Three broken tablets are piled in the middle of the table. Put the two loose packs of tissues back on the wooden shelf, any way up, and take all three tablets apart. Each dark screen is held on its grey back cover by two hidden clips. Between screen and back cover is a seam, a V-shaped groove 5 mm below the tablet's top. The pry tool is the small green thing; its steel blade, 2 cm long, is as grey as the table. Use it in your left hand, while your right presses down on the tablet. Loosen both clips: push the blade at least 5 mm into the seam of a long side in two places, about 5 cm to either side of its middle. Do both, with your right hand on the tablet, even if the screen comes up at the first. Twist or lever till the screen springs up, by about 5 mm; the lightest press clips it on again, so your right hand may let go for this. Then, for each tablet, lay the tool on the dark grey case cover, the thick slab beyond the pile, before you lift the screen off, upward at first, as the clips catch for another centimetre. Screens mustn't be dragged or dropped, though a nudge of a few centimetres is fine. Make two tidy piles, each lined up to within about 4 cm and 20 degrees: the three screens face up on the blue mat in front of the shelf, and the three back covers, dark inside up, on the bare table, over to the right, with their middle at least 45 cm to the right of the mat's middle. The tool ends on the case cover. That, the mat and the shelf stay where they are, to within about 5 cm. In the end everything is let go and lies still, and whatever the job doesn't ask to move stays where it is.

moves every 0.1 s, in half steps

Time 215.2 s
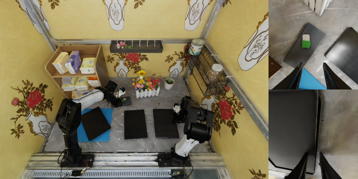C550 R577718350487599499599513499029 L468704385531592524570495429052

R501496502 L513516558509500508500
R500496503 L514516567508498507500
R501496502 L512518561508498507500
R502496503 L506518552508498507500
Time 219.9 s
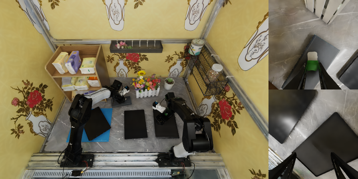C550 R546705350473596505570516569088 L474714399531591528568500427028

R425508493514446512500 L496510491495500504473
R427508492514446512500 L494510492495500504473
R427508492514446512500 L494508492
R429510490512446513500 L495508494
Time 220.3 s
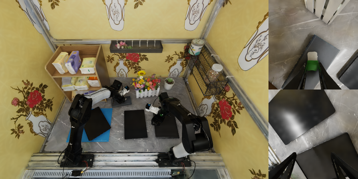C550 R534705350468595505546511588088 L474714399531591528568500427028

R427512492512444513500 L495508494
R427514492512444513500 L494508495
R446512495508460511500 L494506495
R449508498508464511500 L495506494
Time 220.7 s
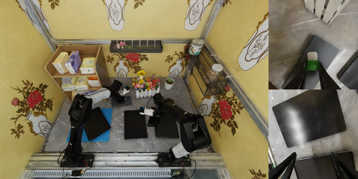C550 R526706349464593502525508597088 L474714399531591528568500427028

R453506500507466510500 L495506494
R448504501507464510500 L495506494
R460504500506472508500 L495506494
R466504500506476508500 L495506494
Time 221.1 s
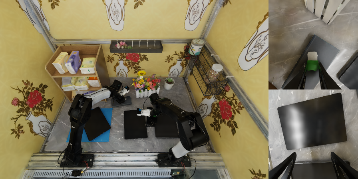C550 R520706349462592500511505599088 L474714399531591528568500427028

R469506498504478509500 L495506494
R467506499503478508500 L496506495
R467506499503480508500 L498506494
R467504499503480508500 L498506494
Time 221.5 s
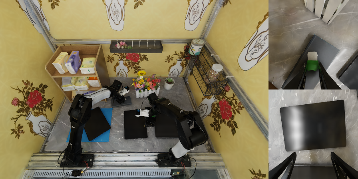C550 R517706349460592499503502600088 L474714399531591528568500426028

R469504498503480508500 L498506497
R472506498503482508500 L498506497
R476506498500486507500 L498506497
R482508496499490506500 L499506496
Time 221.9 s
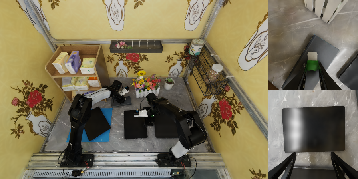C550 R515706349459591499498500600088 L474714399530591528568500426028

R485506496499492506500 L499506498
R485506496498492504500 L498506497
R488506497498492504500 L499504498
R488506497498494504500 L499506498
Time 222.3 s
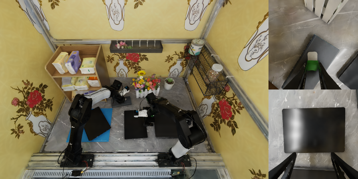C550 R515706349459591498496500600088 L474714399530591528568500426028

R489506495498494504500 L500506497
R493504498 L499504498
R496502498 L499506498
L498506497
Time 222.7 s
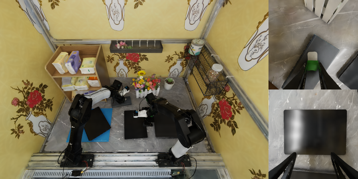C550 R513706349457590497494501600088 L474714399530591527568500426028

L500506497
L500506497
L499504498
L499478498
L499450498
L500422497
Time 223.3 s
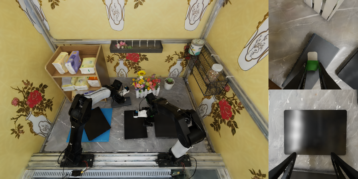C550 R513706349457590497494501600088 L473714397529593524568498426028

L504398505506500495490
L505392496516514491490
L507390490524528485490
L508392474527544480490
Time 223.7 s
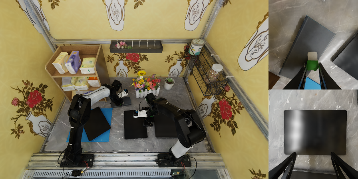C550 R513706349457590497494501600088 L468713387522597511562494422028

L509392461529552476490
L520394493533540474490
L520402493534542472490
L517408490535546470490
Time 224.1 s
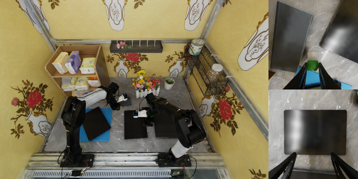C550 R513706349457590497494501600088 L465711376525597502544491411028

L519412499533536471490
L520410497535540470490
L521412492535544470490
L516426471533550471490
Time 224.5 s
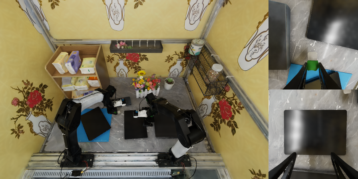C550 R513706349457590497494501600088 L462710366528596495526488404028

L516434464532552469490
L521450467533538471490
L528462477533524471490
L535464494534512472490
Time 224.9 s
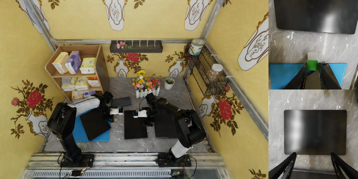C550 R513706349457590497494501600088 L457712353528595488510484402028

L547454523538506470490
L552450537539504469490
L551452539539502469490
L549454536536500471490
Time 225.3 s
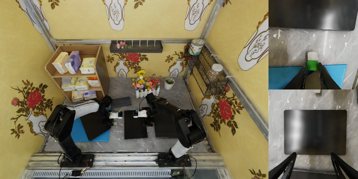C550 R513706349457590497494501600088 L456716346528595488507485401028

L549454536535500470490
L552450544535498470490
L550448545536498471490
L549448543534498472490
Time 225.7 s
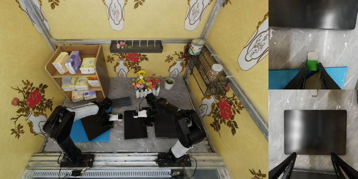C550 R513706349457590497494501600088 L457718344529595489506487401028

L547450540533498474490
L545452541531498475490
L545450544531498475490
L545446549531498475490
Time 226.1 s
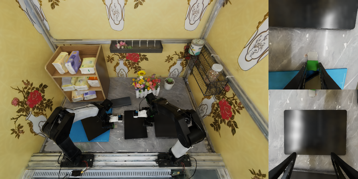C550 R513706349457590497494501600088 L457719343530595490506487401028

L544446550531498475490
L544446550529498476490
L544446550529500476490
L544446550529500476490
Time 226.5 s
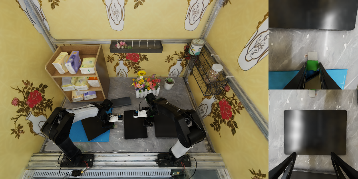C550 R513706349457590497494501600088 L458718343531595492506489401029

L543448548528500477490
L536456543523500478490
L528470534515500484490
L519482526510500490490
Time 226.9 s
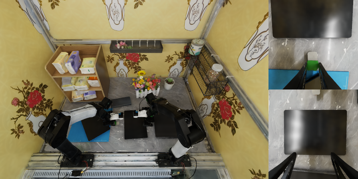C550 R513706349457590497494501600088 L462713347538592500505497400029

L511490519506500495490
L505494511
hold
hold
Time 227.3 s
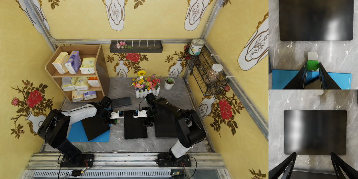C550 R513706349457590497494501600088 L463712349540591502505500400029

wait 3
L496502498
L498502497
L498502497
L498504497
L496502498
R497522500500502500500 L497508517500496500490
R497542500 L500512537
R496556498 L503518552500494500490
R494556499500504500500 L502522560498492501490
